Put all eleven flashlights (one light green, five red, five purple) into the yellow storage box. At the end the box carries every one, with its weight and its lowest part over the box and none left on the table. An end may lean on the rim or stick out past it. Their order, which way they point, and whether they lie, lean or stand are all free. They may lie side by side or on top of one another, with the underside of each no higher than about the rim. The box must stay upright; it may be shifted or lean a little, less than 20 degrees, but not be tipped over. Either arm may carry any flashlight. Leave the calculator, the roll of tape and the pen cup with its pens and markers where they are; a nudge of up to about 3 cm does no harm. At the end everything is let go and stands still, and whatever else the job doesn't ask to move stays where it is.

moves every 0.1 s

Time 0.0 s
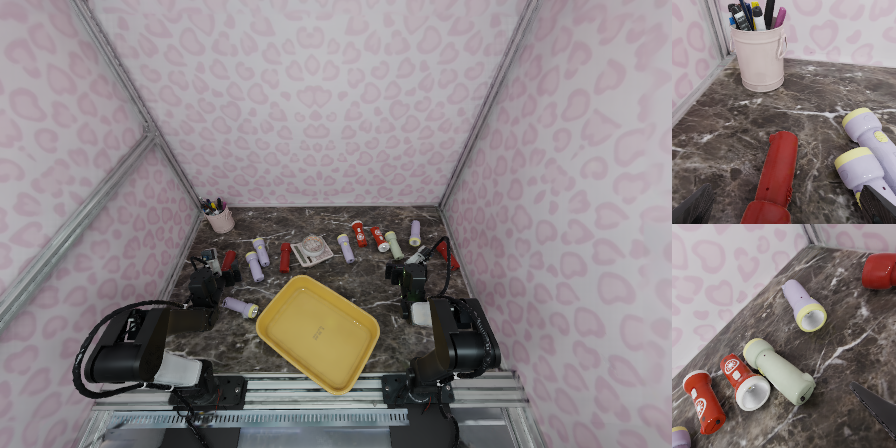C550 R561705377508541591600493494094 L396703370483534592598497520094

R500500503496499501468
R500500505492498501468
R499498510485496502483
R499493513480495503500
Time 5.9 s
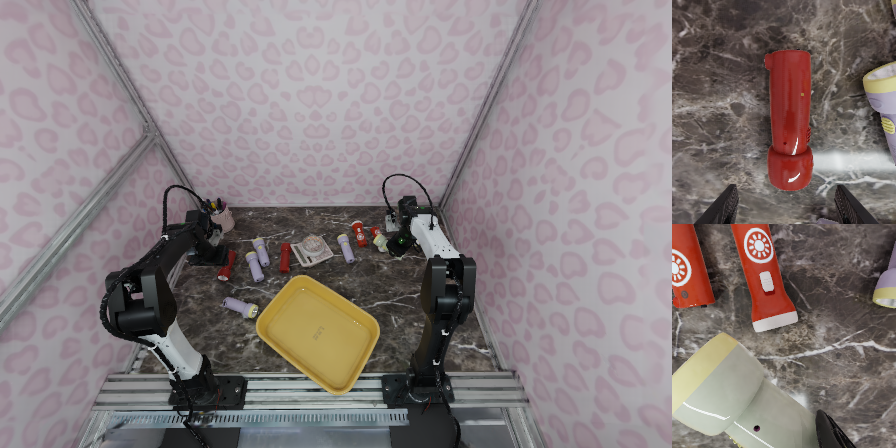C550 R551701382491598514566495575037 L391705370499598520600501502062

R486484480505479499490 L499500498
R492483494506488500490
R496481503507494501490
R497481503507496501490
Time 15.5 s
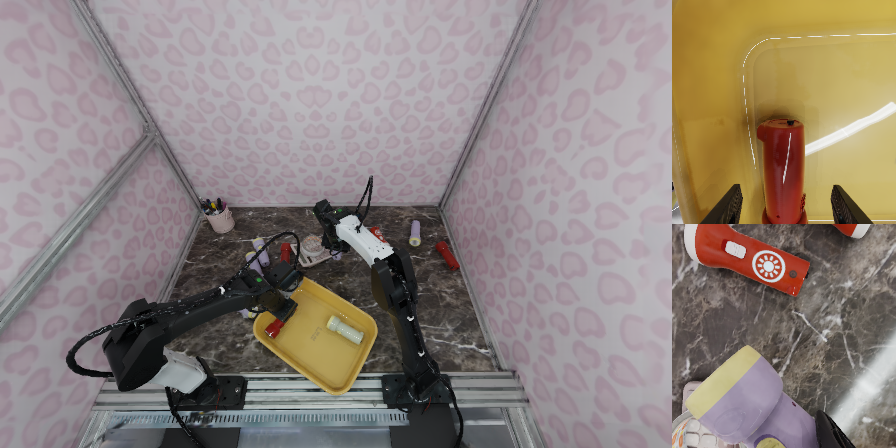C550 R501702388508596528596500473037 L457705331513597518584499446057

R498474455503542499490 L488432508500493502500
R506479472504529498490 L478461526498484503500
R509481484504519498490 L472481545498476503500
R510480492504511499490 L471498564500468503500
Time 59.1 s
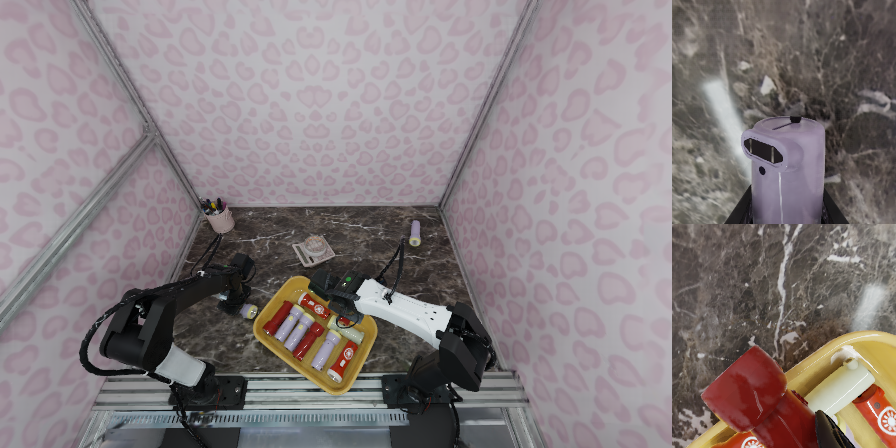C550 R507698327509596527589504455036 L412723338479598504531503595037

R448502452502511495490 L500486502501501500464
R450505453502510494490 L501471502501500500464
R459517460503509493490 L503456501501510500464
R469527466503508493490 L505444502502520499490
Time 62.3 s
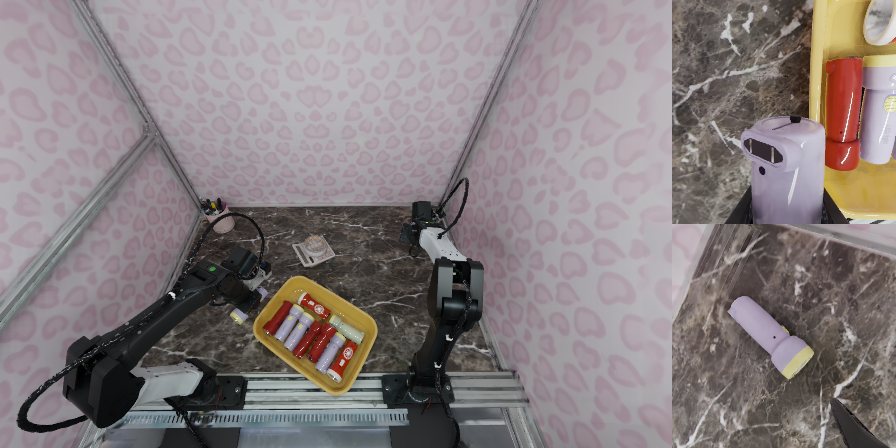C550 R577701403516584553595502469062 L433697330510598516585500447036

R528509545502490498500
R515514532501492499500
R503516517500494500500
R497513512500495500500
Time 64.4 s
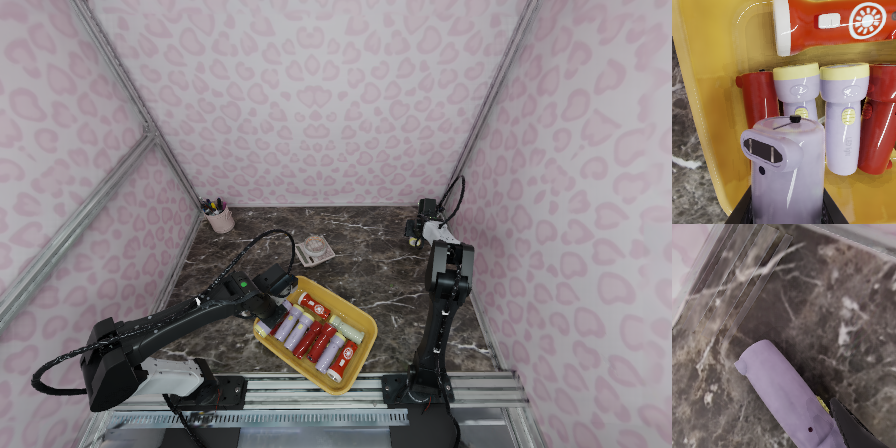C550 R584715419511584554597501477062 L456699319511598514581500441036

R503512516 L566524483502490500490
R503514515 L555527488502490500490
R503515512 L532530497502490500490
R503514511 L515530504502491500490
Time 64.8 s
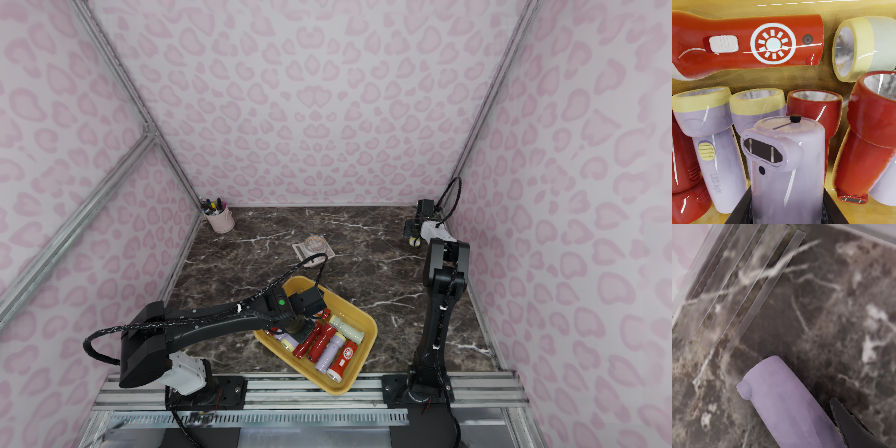C550 R585720424511583554597501478062 L473706313511598515583499444036

R503510508 L504525507503494500490
R502506507 L498523504502496502490
R501502504501500499495 L494520502501498504514
R501499502501500499495 L493518502500499504509
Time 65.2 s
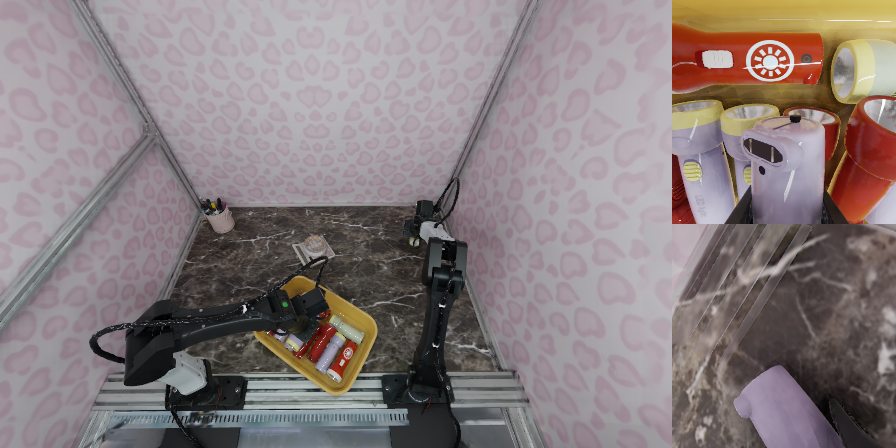C550 R585723426511583555598501478060 L475709315513598517585498447036

R501499501501500500491 L491500501500499505508
R501500500500500500494 L489484500500500505500
R501500499500500500491 L471473504500499505509
R501500499500500500494 L454465508500499504509
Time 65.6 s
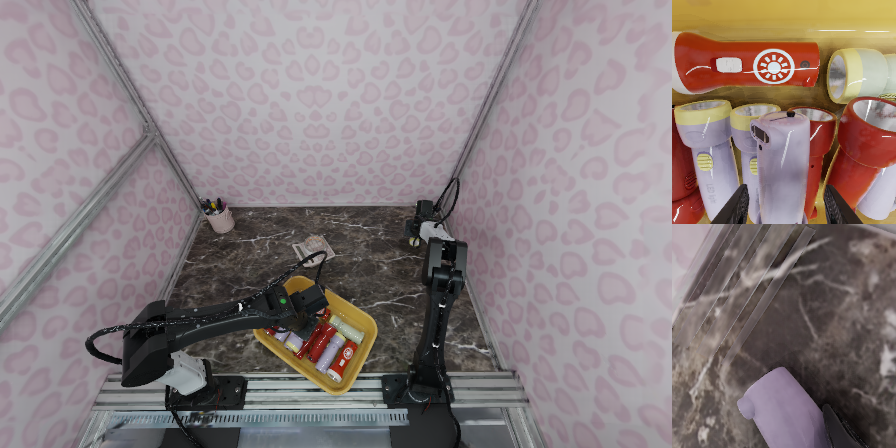C550 R585722426511582555598501478047 L474703316514597518586497449051

R501500499500500500460 L426473513500500505506
R501501499500500500460 L410484514499502506500
R501488499500500500464 L401501510497505508500
R501475498500500500464 L400511506495507509500
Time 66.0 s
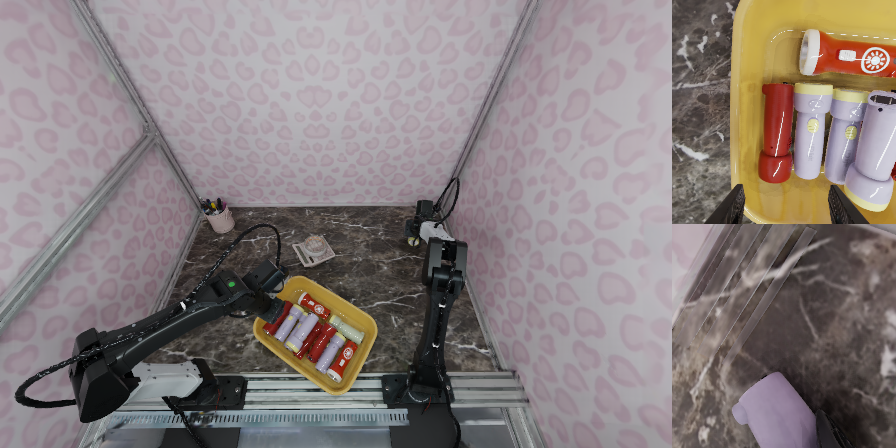C550 R585722426511583555598501478037 L447693325513596523590498456054

R498453495497504499464 L409514504494510507500
R496432491496508498490 L417514504494512505500
R490423483494514497490 L439513500494514504500
R485426471491519496490 L458513496494515502500
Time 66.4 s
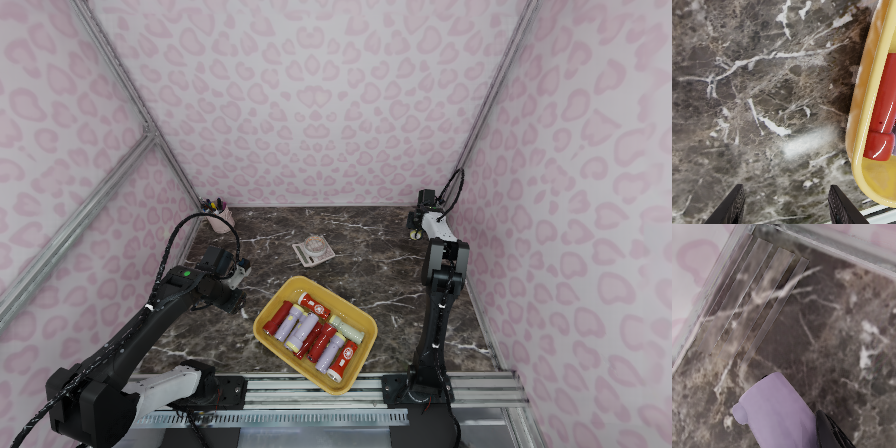C550 R585710426515585551596499472037 L419694330508597522591502459054

R473442453488523496490 L482513492494515501500
R468457440485526496490 L494512490495512500500
R474474439486523497490 L501512490495509500500
R483481447490519497490 L502512490495506500500
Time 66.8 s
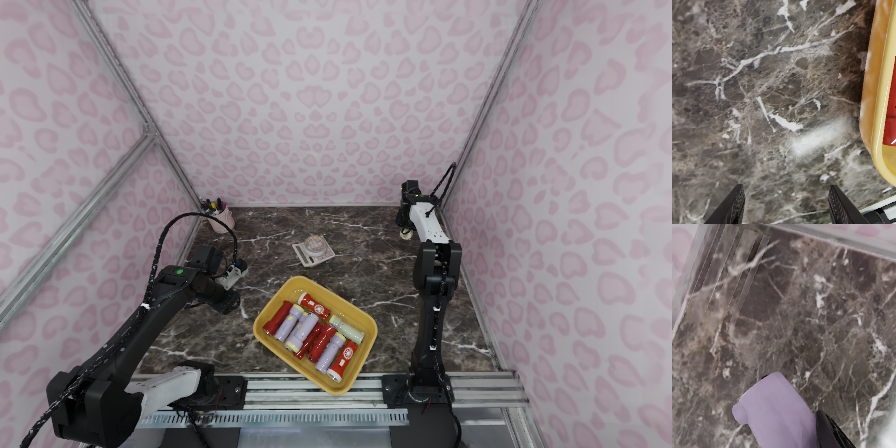C550 R573701415524590536590493457037 L416694330509597522587503451054

R497483463495514496490 L501512490494504500500
R504483474497511496490 L501512490494503499500
R507481484500508496490 L501510491495503499500
R506481488501505496490 L500507495496501500500
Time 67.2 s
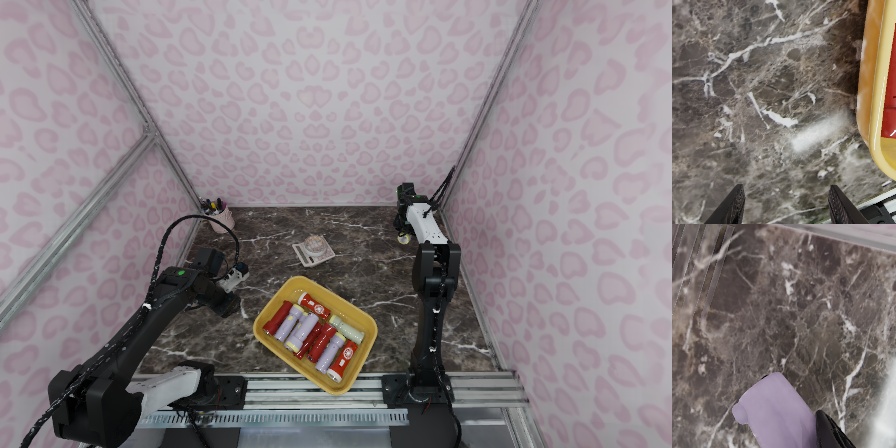C550 R573702409527592530587491451037 L417696328510598518586500448054

R505480490501504496490 L500504497
R504481490501503497490 L499502499
R503482491501503497490
R501487494
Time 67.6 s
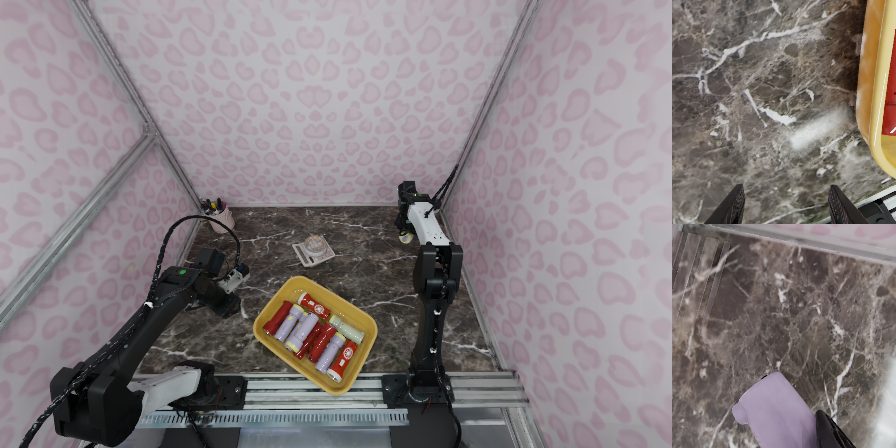C550 R574697407530591530585489448037 L417697328510598516585500448054

R500495497
R499503499
R498506500
R499506500
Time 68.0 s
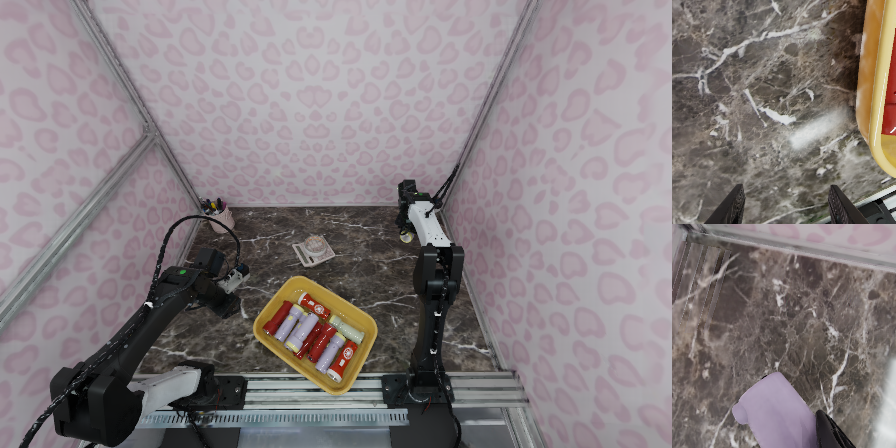C550 R574695406531590530584489447037 L417697328510598516585500448054

R499505501
R499505501
R499505501
R499505501
R500504501
R500504501
R500504501
R500504501
R500504501
R500504501
R500502501
hold
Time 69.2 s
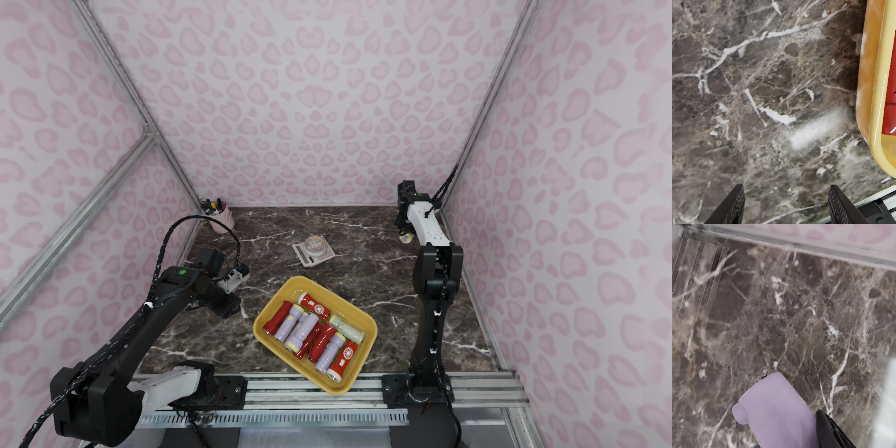C550 R574697406531590529584488448037 L417697328510598516585500448054

hold
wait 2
R493499491
R486500481
R471499461
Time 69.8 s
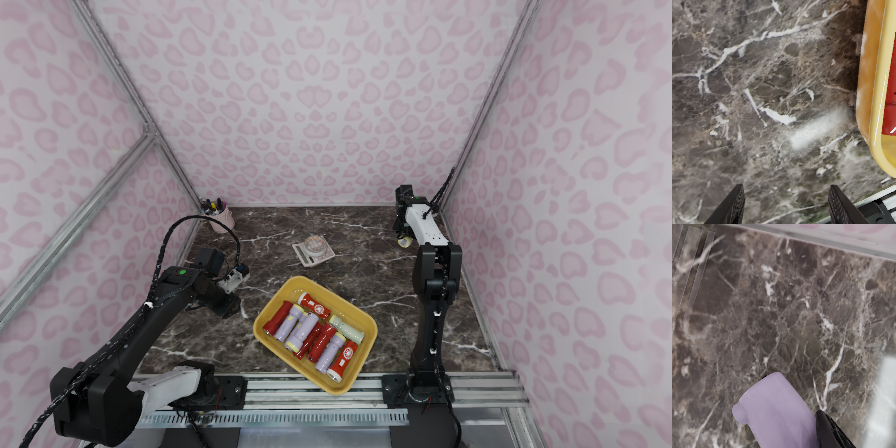C550 R572702402531592525585485449037 L417697328510598516586500448054

R461486449504500500490
R454474443509501500490
R454470442511502500490
R456477440511504500490
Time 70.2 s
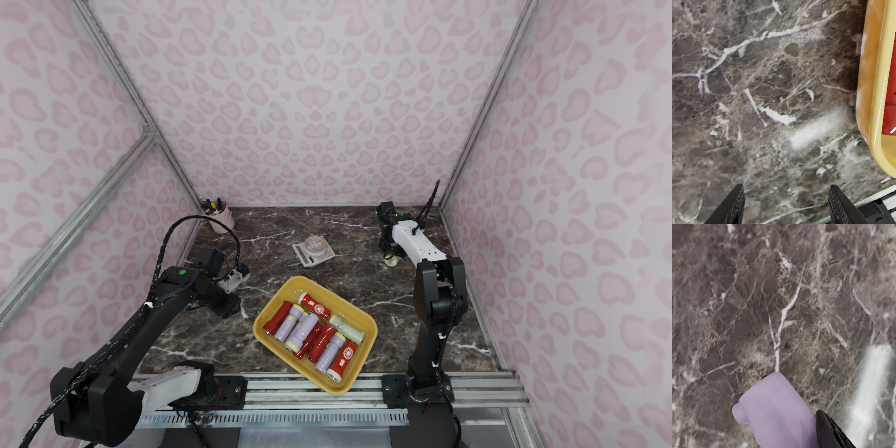C550 R555700381529592526587486453037 L417697328510598516586500448054

R458485438508505500490
R459490436506506500490
R459491434505506500490
R462491430504507499490
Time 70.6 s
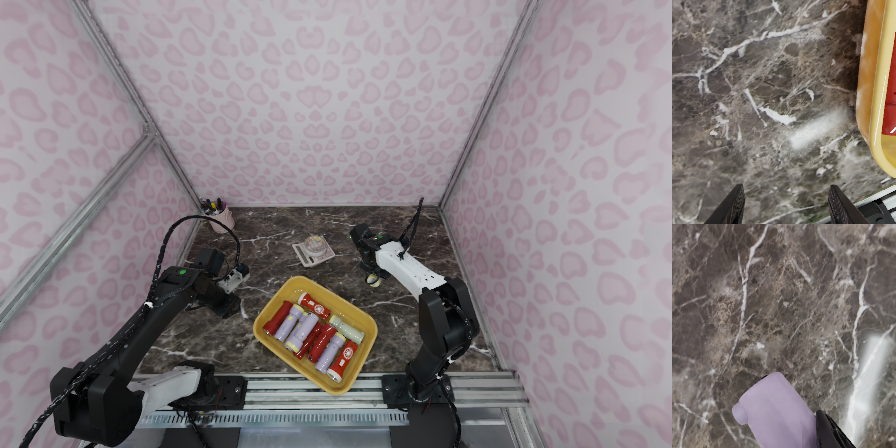C550 R539699364528591530588488454037 L417697328510598516586500448054

R464492427504508499490
R466493426503508498490
R468494425503509498490
R470494426502510498490
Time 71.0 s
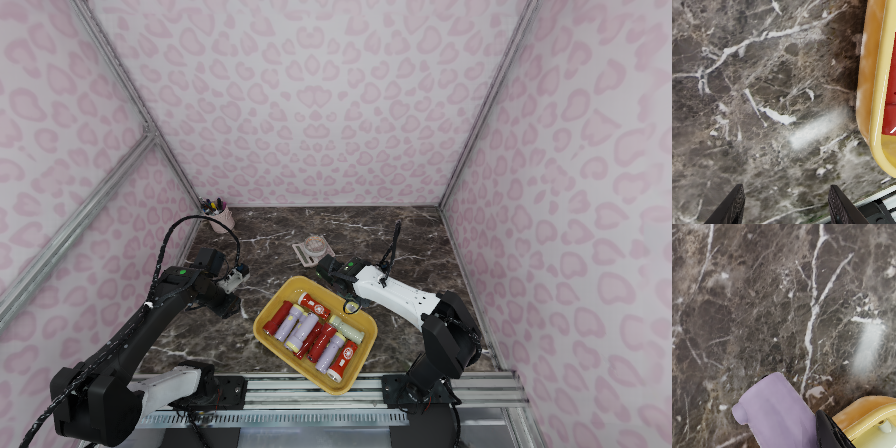C550 R521699342525591532589491456037 L417697328510598516586500448054

R473494426502510497490
R476498429502511496490
R476502433501510496490
R486515448501510497490
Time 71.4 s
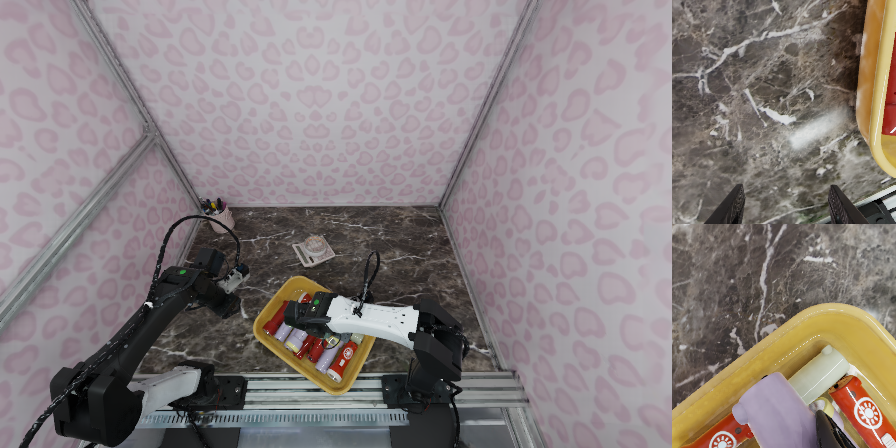C550 R504700317526590534589491455037 L417697328510598516586500448054

R497526461500510497490
R509529479500510497490
R513531489500508497490
R511523494500505498490
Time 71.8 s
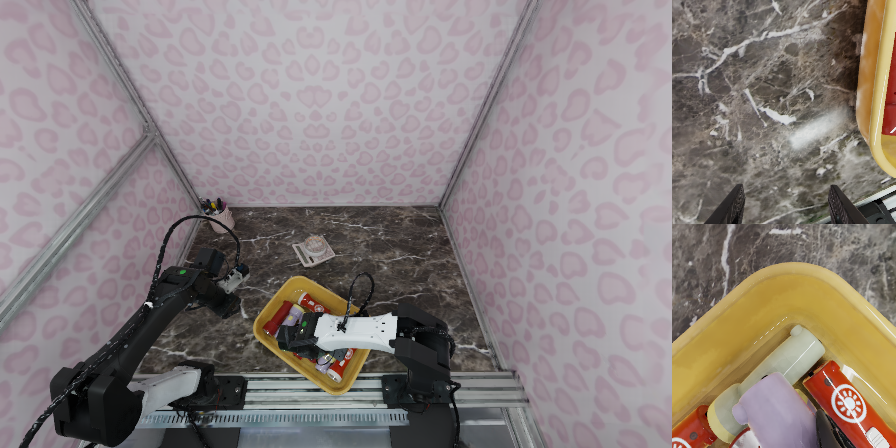C550 R504709310529590533586490450037 L417697328510598516586500448054

R508516495500503499490
R507508496499502499514
R506507496499501499509
R504494496498501499508
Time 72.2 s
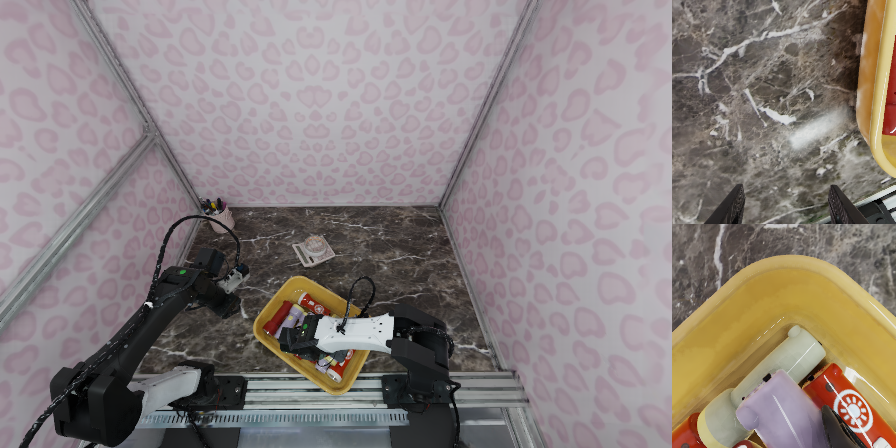C550 R504711310529590533585492448046 L417697328510598516586500448054

R505478498
R515466504498501498500
R527458511498501497500
R552461522499501496510
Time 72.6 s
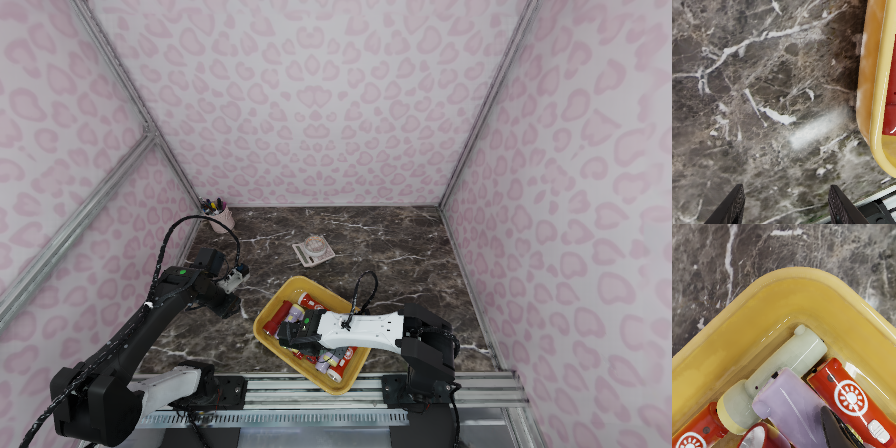C550 R504704312527591533585494447047 L417697328510598516586500448054

R571466530499500495510
R584477534498498493506
R589486534498496491500
R581493532498493491500
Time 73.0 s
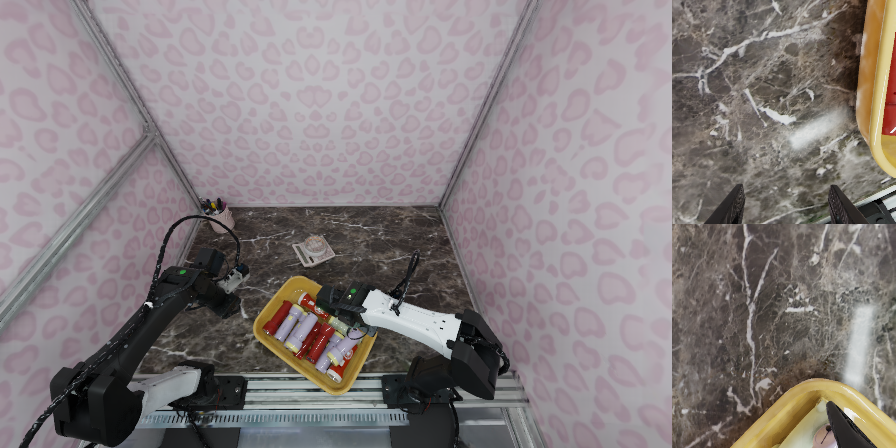C550 R528698324528591530581495441055 L417697328510598516586500448054

R571496530499491493500
R552497523499490494500
R538498518499490495500
R521499510499491495500
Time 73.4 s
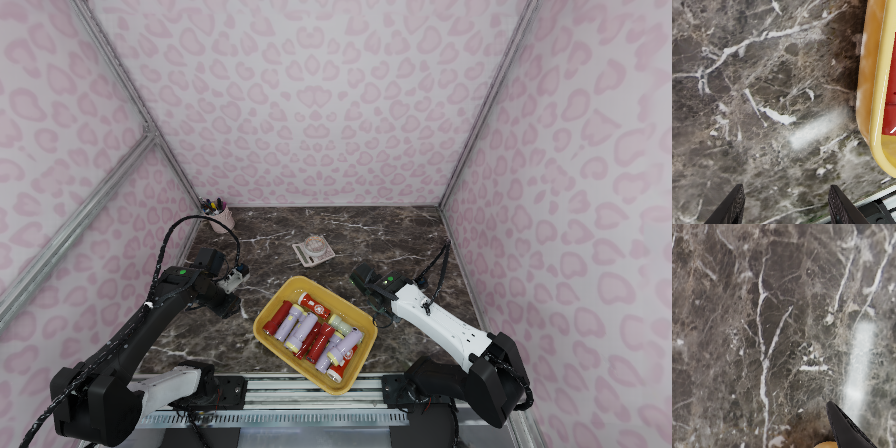C550 R544697332529591531582493444055 L417697328510598516586500448054

R512500503499493496500
R508499499500495497500
R508499497500497497500
R508499497
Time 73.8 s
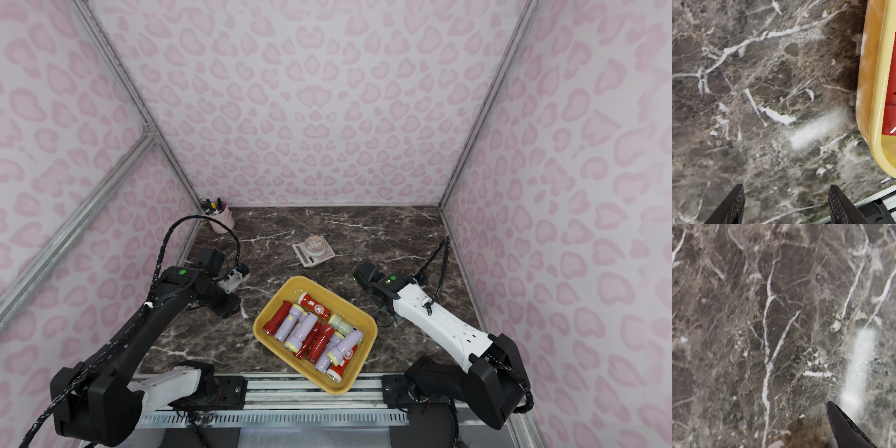C550 R544697333529590532585491448055 L417697328510598516586500448054

R508499496
R507499497
R506499498
R504500498
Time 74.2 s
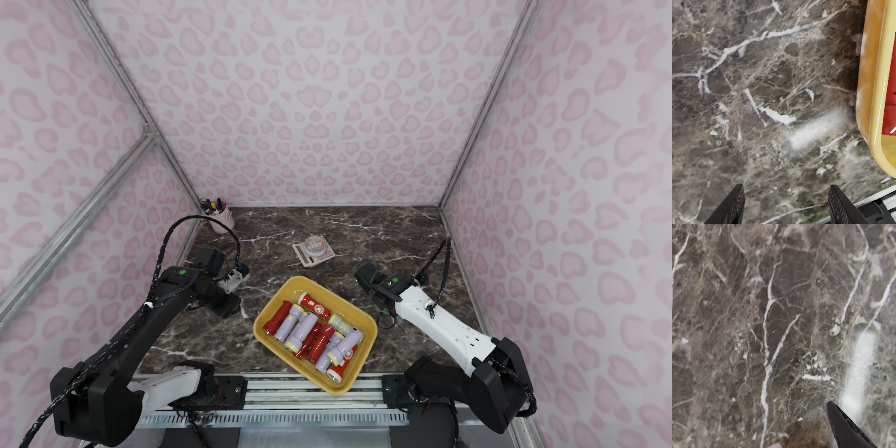C550 R545697333529590533585491449055 L417697328510598516586500448054

R503501498
R502501498
hold
hold
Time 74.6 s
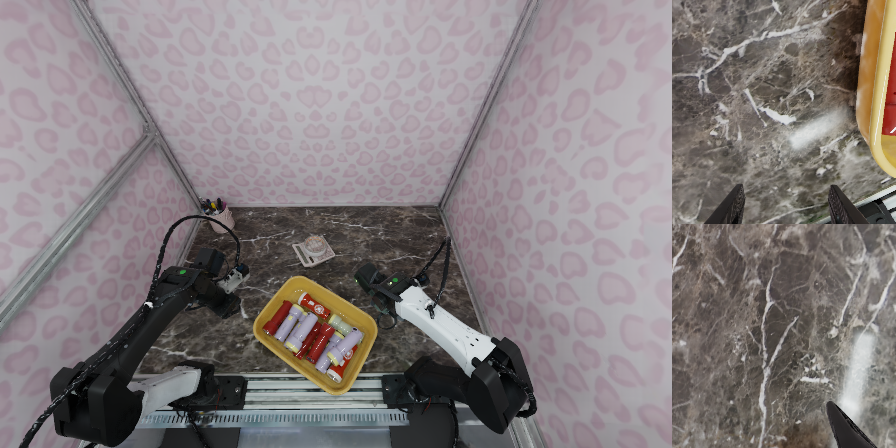C550 R546697332530590532585490449055 L417697328510598516586500448054

hold
hold
hold
hold
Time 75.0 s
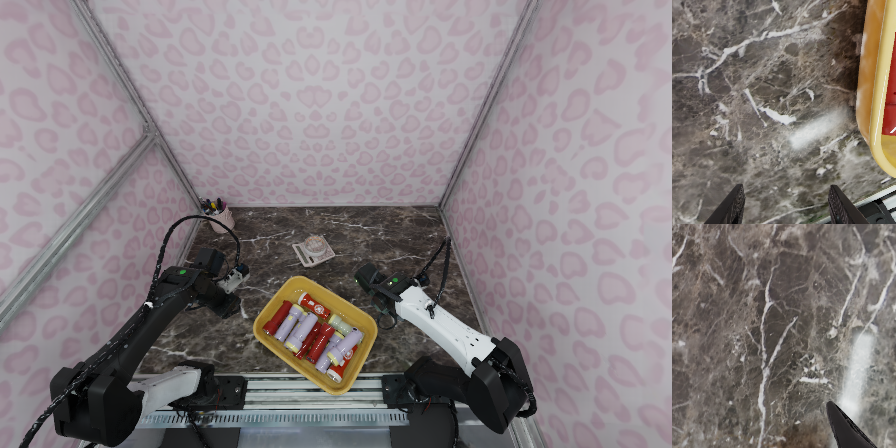C550 R546697332530590532585490449055 L417697328510598516586500448054

hold
hold
hold
hold
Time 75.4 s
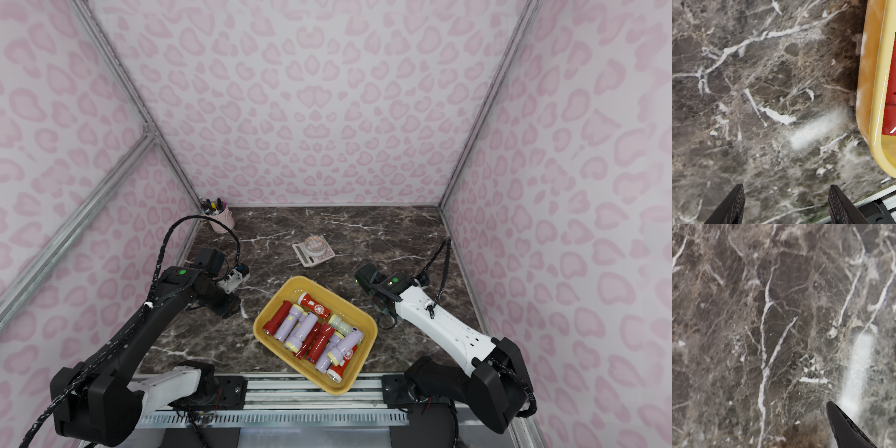C550 R546697332530590532585490449055 L417697328510598516586500448054

hold
hold
hold
hold
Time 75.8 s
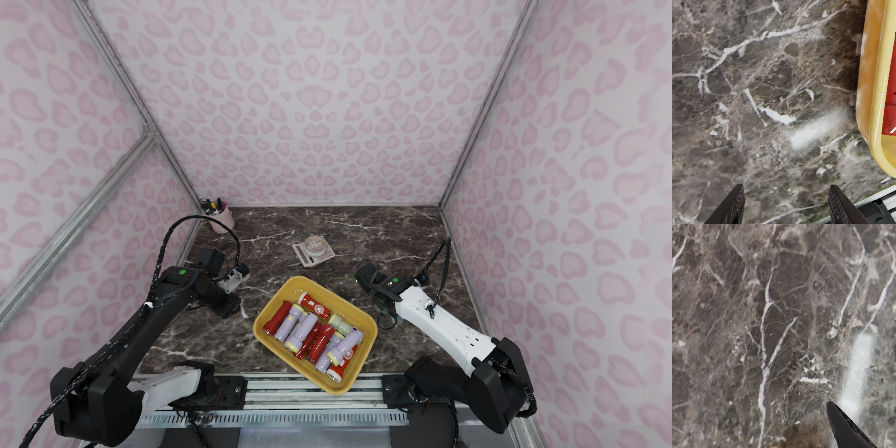C550 R546697332530590532585490449055 L417697328510598516586500448054

done
